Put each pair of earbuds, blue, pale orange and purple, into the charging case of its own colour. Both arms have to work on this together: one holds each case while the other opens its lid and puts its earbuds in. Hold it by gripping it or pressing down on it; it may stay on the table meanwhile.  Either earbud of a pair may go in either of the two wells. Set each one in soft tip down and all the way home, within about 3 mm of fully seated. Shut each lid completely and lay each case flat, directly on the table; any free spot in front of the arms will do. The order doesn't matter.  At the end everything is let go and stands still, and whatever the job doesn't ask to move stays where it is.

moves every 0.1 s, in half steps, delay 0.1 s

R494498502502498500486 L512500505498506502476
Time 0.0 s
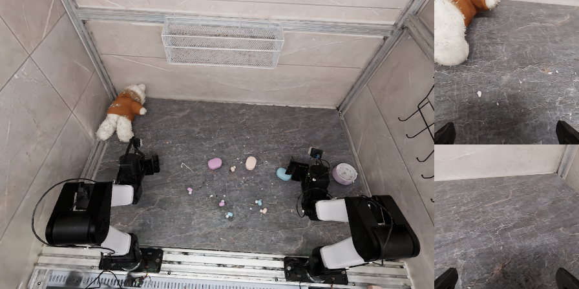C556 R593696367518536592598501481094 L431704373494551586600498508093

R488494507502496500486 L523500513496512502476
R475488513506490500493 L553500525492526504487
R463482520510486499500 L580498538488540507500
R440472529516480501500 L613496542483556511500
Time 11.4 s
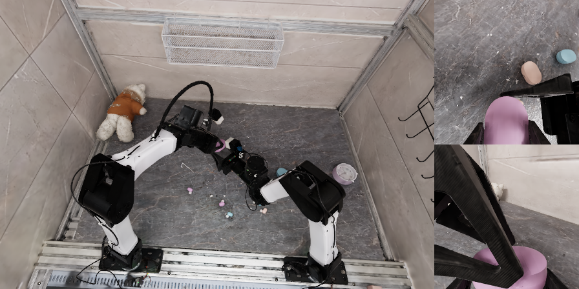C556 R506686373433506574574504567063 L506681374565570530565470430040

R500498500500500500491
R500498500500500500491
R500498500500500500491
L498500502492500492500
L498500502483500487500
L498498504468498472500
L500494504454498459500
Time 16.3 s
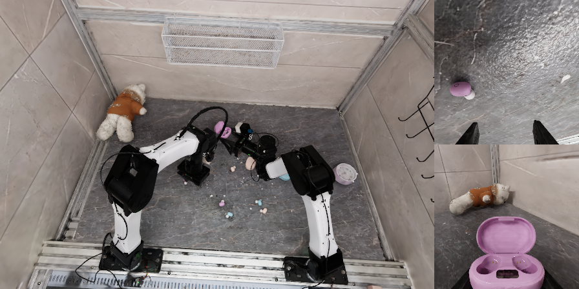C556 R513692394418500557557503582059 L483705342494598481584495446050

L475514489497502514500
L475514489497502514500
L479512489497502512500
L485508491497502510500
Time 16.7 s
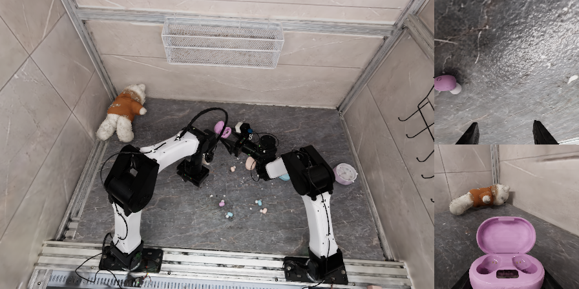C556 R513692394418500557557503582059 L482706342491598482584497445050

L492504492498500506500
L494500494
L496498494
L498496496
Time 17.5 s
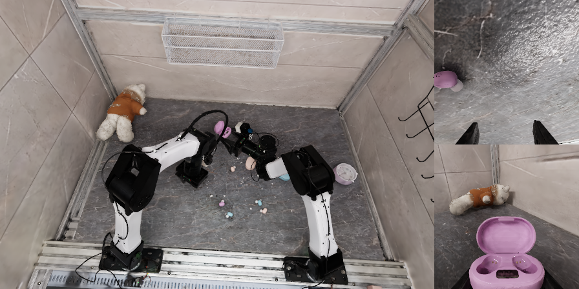C556 R513692394418500557557503582059 L480707341487597480583500444050

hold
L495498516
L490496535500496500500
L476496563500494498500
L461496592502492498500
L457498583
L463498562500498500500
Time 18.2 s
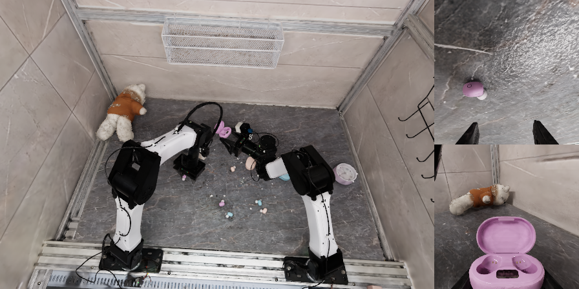C556 R513692394418500557557503582059 L476706350489597480586500449050

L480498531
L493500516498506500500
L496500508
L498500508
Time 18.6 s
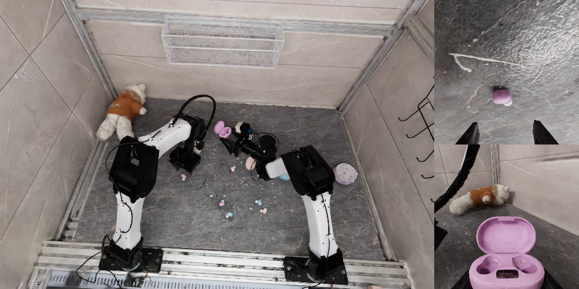C556 R513692394418500557557503582059 L473706355489597480587500450050

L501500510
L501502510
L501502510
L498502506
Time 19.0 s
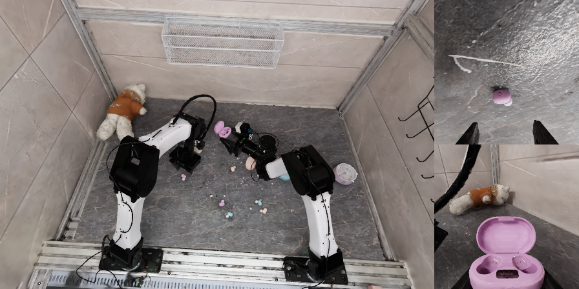C556 R513692394418500557557503582059 L473706355488597479586499449050

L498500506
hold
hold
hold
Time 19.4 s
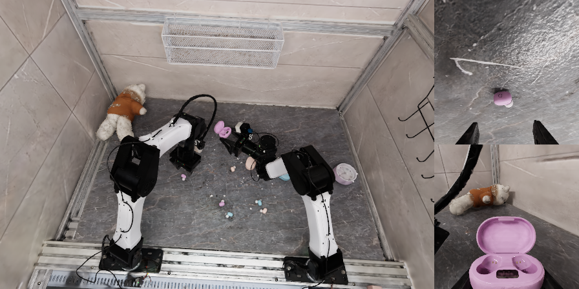C556 R513692394418500557557503582059 L473706356488597480586499448050

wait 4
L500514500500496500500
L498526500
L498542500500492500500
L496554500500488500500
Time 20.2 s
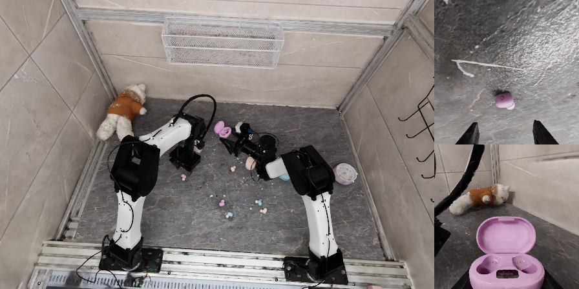C556 R513692394418500557557503582059 L473707356488597480586499449050

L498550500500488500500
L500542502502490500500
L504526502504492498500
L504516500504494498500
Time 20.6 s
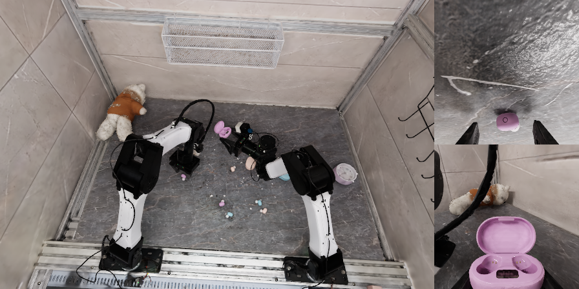C556 R513692394418500557557503582059 L472714356488597478588500452050

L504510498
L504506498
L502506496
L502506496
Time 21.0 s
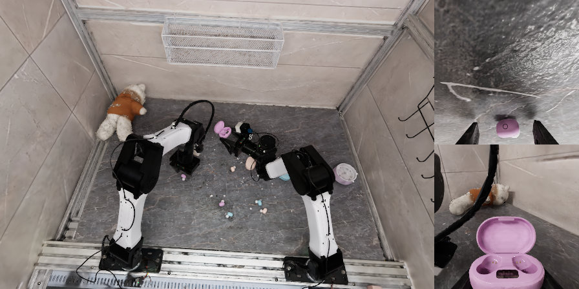C556 R513692394418500557557503582059 L472715356488597479588500453050

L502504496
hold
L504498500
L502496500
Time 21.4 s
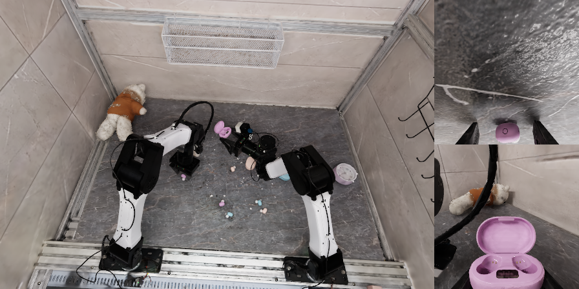C556 R513692394418500557557503582059 L472716356488597479589501454050

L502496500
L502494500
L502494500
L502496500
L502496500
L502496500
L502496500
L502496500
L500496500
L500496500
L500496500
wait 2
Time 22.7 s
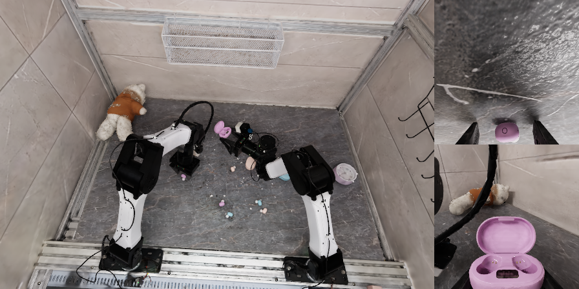C556 R513692394418500557557503582059 L472716356489597480589500454050

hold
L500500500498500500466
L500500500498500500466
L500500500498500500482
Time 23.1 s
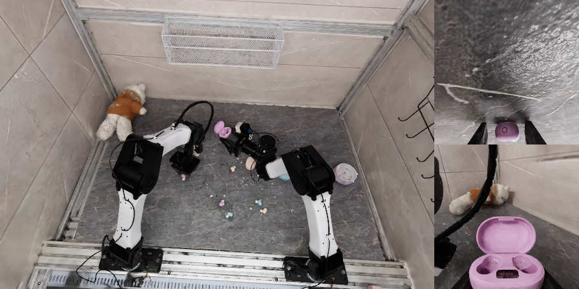C556 R513692394418500557557503582059 L472716356489597480589500454027

hold
hold
hold
L500500502500500500506
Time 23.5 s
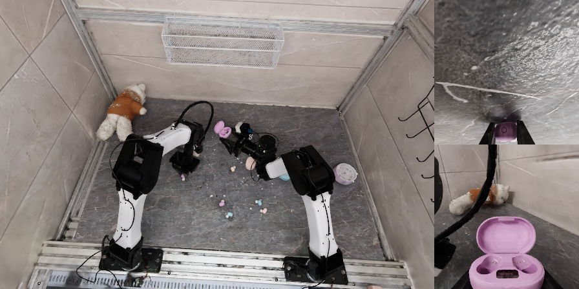C556 R513692394418500557557503582059 L472715356489597479589500454019

hold
hold
hold
L500490500
L500478500
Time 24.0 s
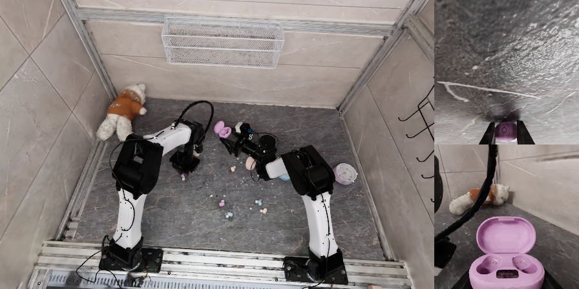C556 R513692394418500557557503582059 L472715356489597479589500454019

L506452508508500502500
L513432513516500501500
L532410530538498500500
L547396543556496499500
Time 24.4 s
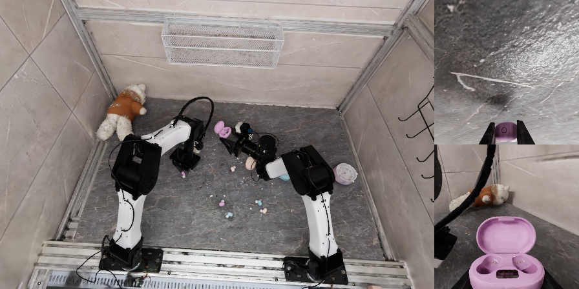C556 R513692394418500557557503582059 L473710358490598482589501454019

R496492494500496502490 L563386553570492496500
R489482491502492502490 L570384564580488490500
R475462477502480506490 L570378566583482483500
R462440468502470508490 L570372564583480477500
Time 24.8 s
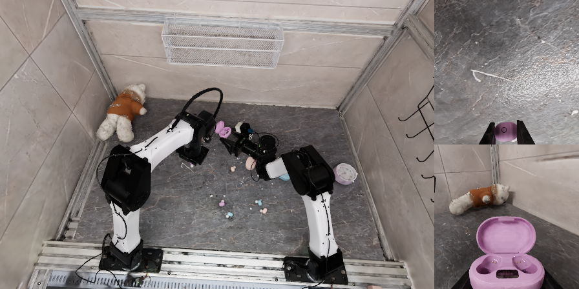C556 R513692394418500557557504582059 L483693362494599512589511456019

R451424453503456510490 L565370552579476474500
R443412439503448510490 L561372545574476470500
R440414425505440510490 L552388541566476468500
R439424417504438508490 L546400539560476467500
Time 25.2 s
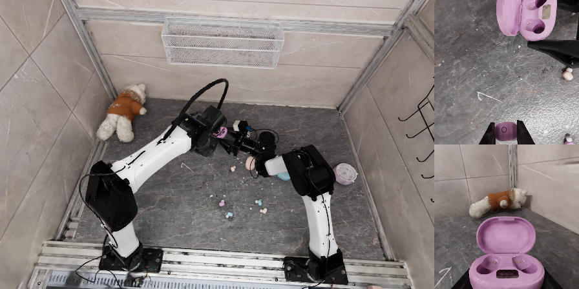C556 R507686390409498542542507591059 L493674366504589545593513467019

R452448423502442504490 L532448542545480473500
R462468430502450502490 L525488545533484482500
R475478447500464502490 L516506539523488489500
R484484461500474500490 L512504533518492491500
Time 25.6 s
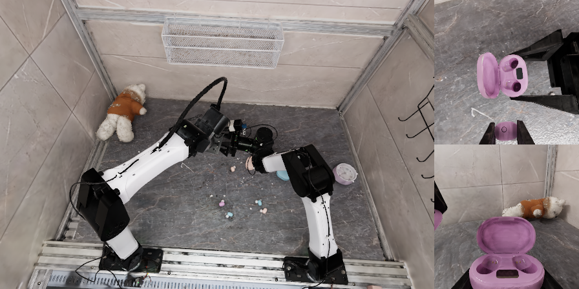C556 R501681381402495518518506598059 L497668369509580559596508475019

R490490472500484500490 L512496529516494493500
R493490480502488500490 L509494526514494493500
R493488486502492502490 L509496522512494495500
R493488488502494502490 L507498520512494495500
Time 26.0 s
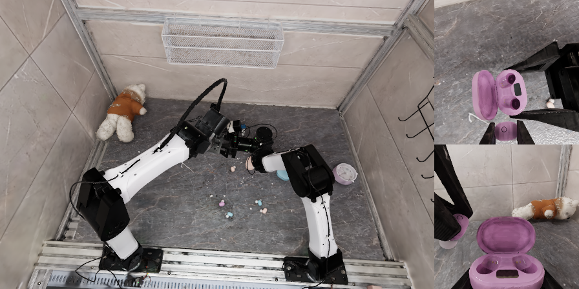C556 R500680378401495512511507599059 L498668370510579561597507475019

R493488490 L507498520512494497500
R493490490 L507498520512494497500
R496492494 L505498518510496497500
R498492496 L505500512506498498500
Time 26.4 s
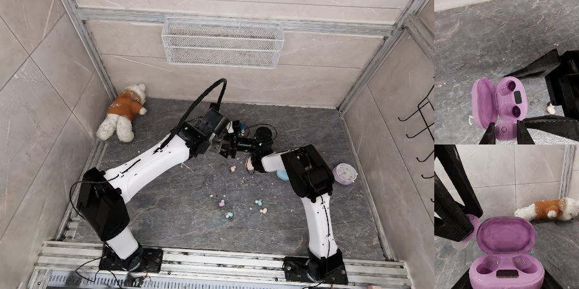C556 R499680377401494510509507599059 L498667372509577563597507477019

R500494500 L504502508
R502494500 L504502504
R502496500
R502496500
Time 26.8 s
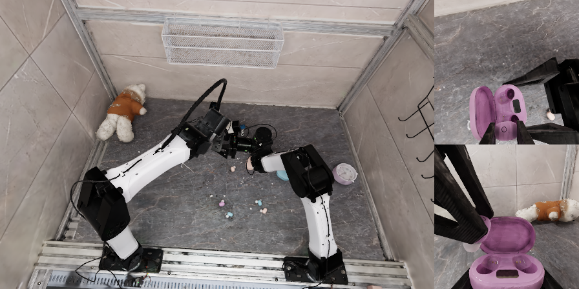C556 R499680377401494509509507599059 L499667373509575565597507478019

hold
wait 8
L500510504
L500520508
L501530510498502500500
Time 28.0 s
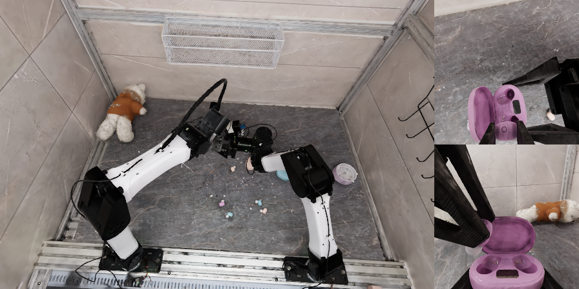C556 R499679377401494509509506599059 L499668373509575565597507478019

L503538512
L507532510498504498500
L508524508
L506518504
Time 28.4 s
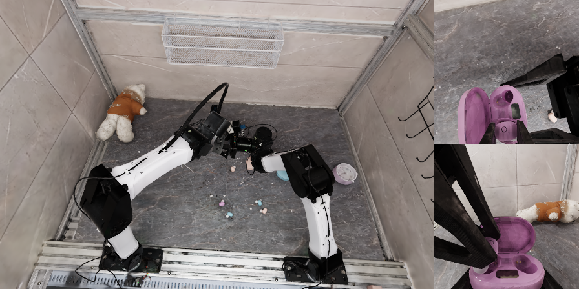C556 R499679376401494509508506599059 L500672374509576565597507478019

L502514502
L502512502
L500510502
L502510502
L502510502
